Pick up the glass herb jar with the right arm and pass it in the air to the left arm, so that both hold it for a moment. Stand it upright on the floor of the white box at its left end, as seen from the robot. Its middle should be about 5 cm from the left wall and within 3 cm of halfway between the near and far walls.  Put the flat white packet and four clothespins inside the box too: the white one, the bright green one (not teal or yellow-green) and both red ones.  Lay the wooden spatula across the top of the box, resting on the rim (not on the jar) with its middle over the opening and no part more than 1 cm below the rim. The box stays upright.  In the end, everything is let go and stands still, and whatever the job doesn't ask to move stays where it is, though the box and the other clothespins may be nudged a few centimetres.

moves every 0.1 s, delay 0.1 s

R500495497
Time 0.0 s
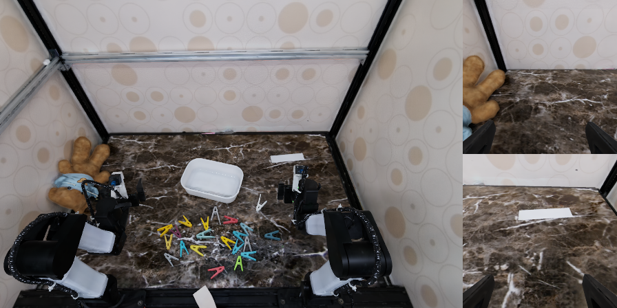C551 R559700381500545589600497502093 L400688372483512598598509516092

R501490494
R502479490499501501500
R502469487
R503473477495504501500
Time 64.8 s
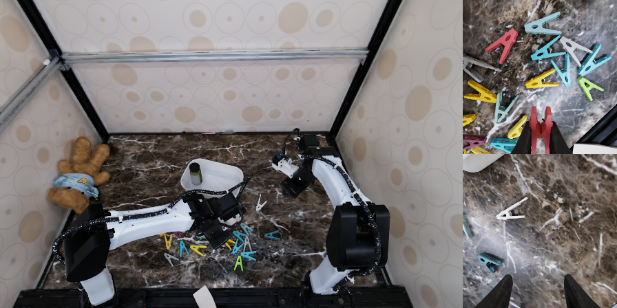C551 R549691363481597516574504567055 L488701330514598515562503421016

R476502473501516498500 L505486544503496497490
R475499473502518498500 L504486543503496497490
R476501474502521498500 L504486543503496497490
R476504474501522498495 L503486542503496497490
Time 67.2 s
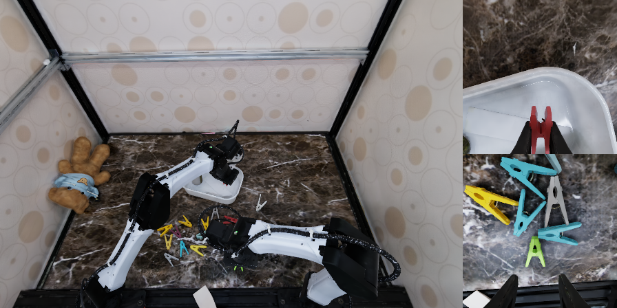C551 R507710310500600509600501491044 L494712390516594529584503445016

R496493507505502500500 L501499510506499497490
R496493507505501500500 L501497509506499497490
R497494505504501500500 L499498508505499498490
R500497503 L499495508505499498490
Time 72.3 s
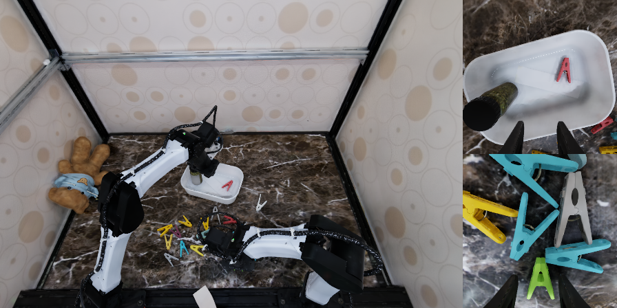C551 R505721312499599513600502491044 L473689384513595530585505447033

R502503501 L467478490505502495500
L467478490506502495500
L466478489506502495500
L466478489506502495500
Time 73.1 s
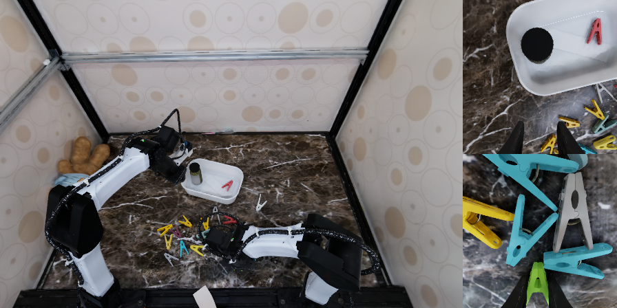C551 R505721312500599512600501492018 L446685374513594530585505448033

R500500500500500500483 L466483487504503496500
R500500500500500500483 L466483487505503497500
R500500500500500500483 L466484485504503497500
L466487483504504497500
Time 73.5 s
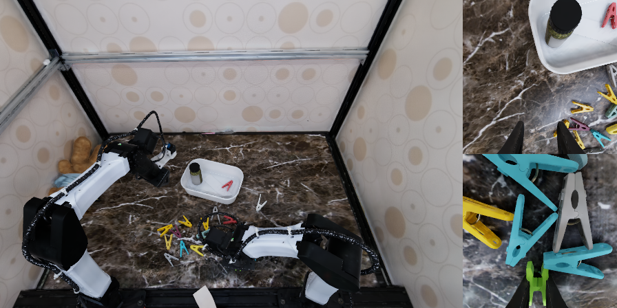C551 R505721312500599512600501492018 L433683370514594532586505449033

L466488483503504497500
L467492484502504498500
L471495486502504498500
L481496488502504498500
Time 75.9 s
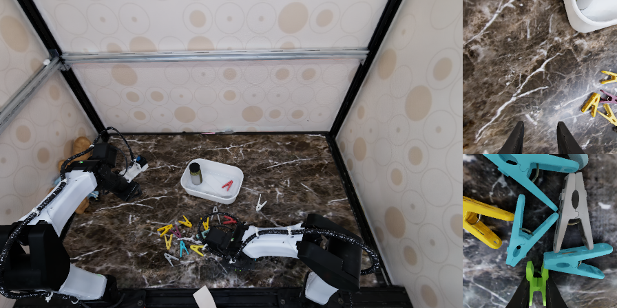C551 R505721312499599512600502492018 L412688362517593534584505446033

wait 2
R504489499
R507478497501498500490
R505464499503492500490
R499454503505486501490
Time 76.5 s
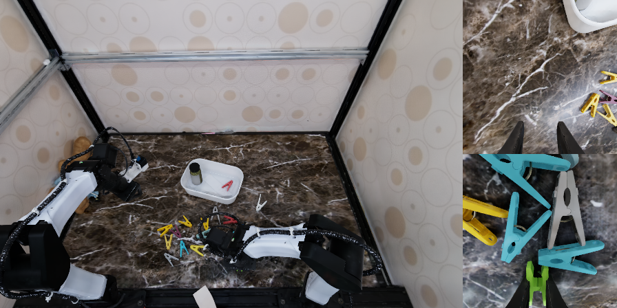C551 R507718312500599512600500493018 L412688362517593534584504446033

R491455517506481501490
R488461527508477500490
R488470534508475499490
R488475539509474499490
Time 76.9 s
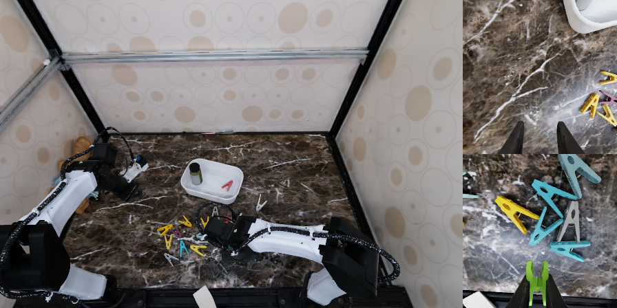C551 R503708316495599516599504509018 L412688362517593534584504446033

R487479541508474499490
R485481542508473499490
R483482542508474501490
R482482542508474502490
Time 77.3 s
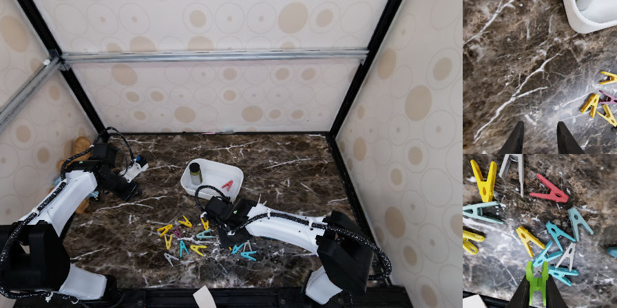C551 R499702328492598520595501531018 L412688362517593534584504446033

R481482541508474504490
R477482542508473505490
R476481542508473506490
R474481542507473507490
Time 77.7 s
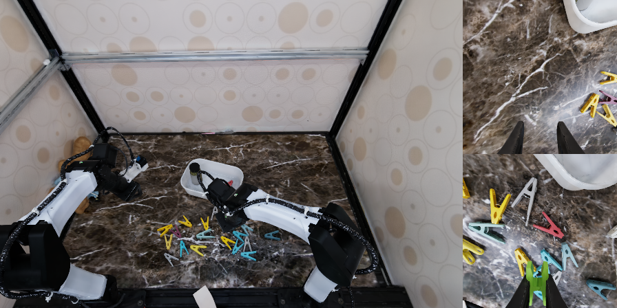C551 R496699342486597522584500554018 L412688362517593534584504446033

R475480542507474508490
R475480542507474508490
R475480541507474508490
R474480540507473508490
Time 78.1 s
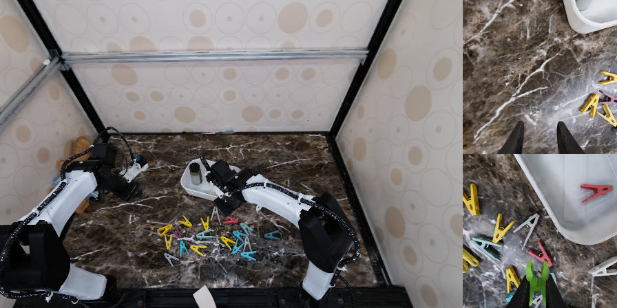C551 R492696353479595522572500569018 L412688362517593534584504446033

R474480540506473509490
R475481540506473509490
R476484539505472509490
R477486537504471508490
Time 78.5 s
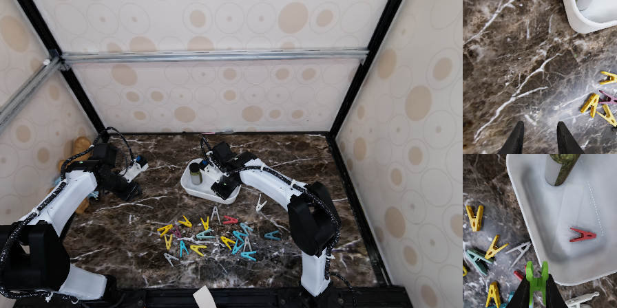C551 R487692367469593520554500584018 L412688362517593534584504446033

R478491534503470508490
R478494532502470508490
R481502526501469509490
R482508522501469509490
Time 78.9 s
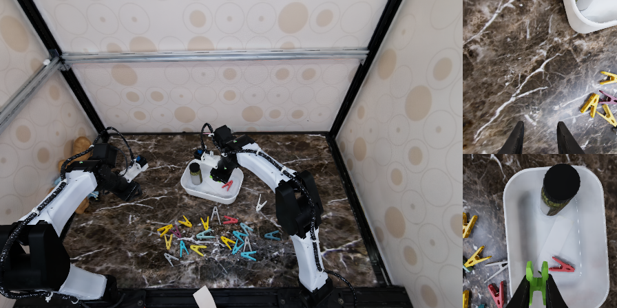C551 R481691382458590513528499596018 L412688362517593534584504446033

R486520511500470509490
R488527503500471509490
R490529497499474509490
R490525497500478509490
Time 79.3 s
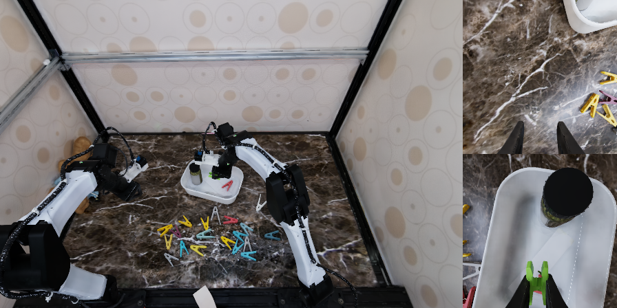C551 R480702385453588500503502600018 L412688362517593534584504446033

R490517499501482509490
R490510501502487509490
R490507502502491508490
R491505503502495507490
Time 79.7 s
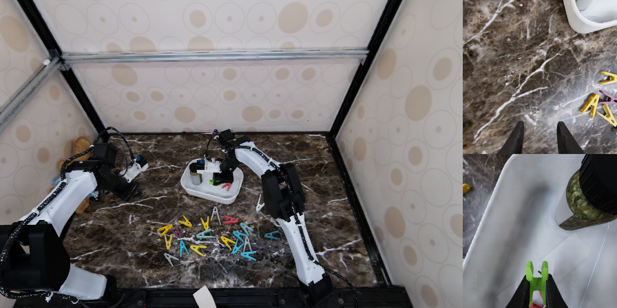C551 R480709384451587493489503599018 L412688362517593534584504446033

R492505503501496506490
R493508501500498506490
R494510499499498505490
R495510498499499505490
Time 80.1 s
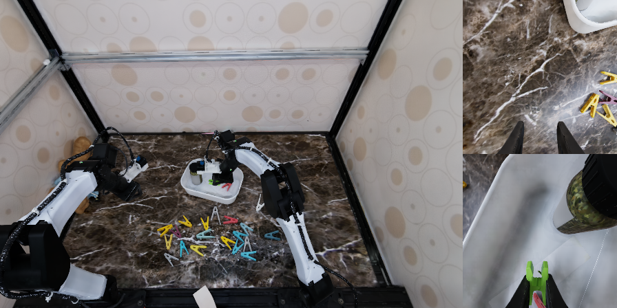C551 R479711384450586493487501599018 L412688362517593534584504446033

R495509498499499505490
R494505499499499505490
R494501500499499505518
R493498501500499505518
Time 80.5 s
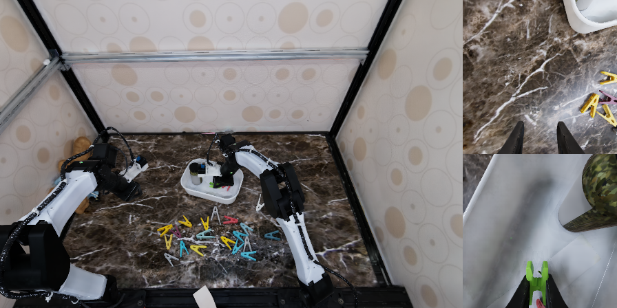C551 R480714384450586493487501599019 L412688362517593534584504446033

R494498501500499505516
R494498500499499504500
R494499499499499504500
R495499499499499504500
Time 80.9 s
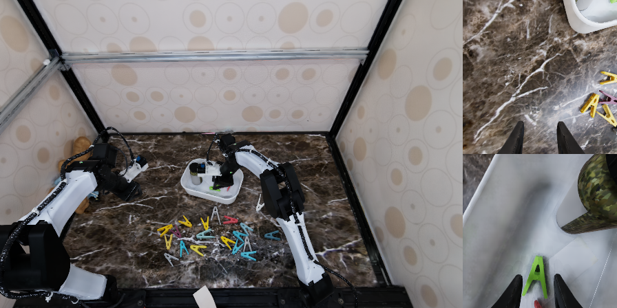C551 R479713384449586493487501599035 L412688362517593534584504446033

R496500500
hold
hold
hold
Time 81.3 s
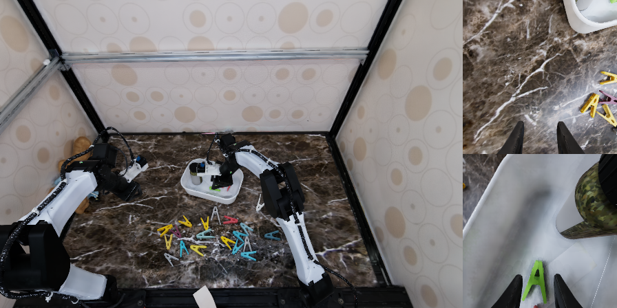C551 R478713384446584492486501599035 L412688362517593534584504446033

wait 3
R503490497
R504479494
R504465495
R503450496
R503437497502501500500
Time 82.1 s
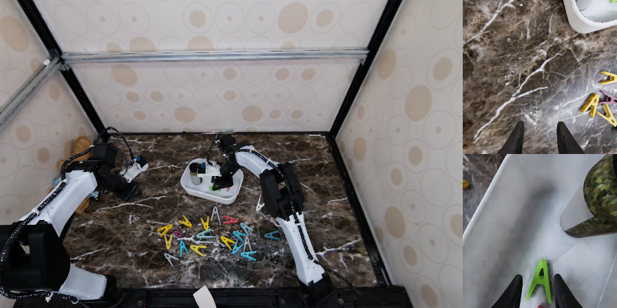C551 R479713383447584490486504599035 L412688362517593534584504446033

R504430496504502500500
R511437484503503498500
R517445474503505496500
R521457466503506494500
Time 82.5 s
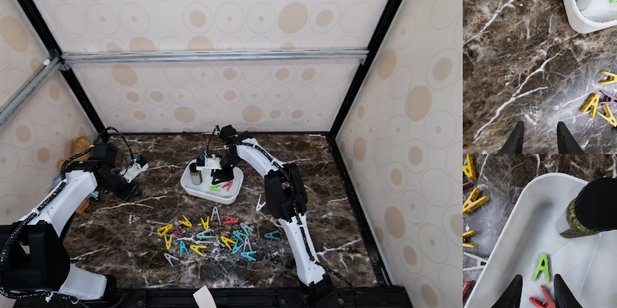C551 R480698380447584491487502599035 L412688362517593534584504446033

R524466463502507492500
R523473465503508492500
R521477465504507492500
R520482465505508492505
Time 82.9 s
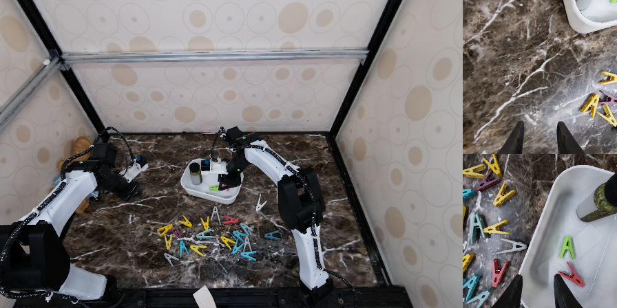C551 R488693367453588491492507599035 L412688362517593534584504446033

R520484468506508492505
R518491471506509492500
R517498475506510491500
R514510480506511491500
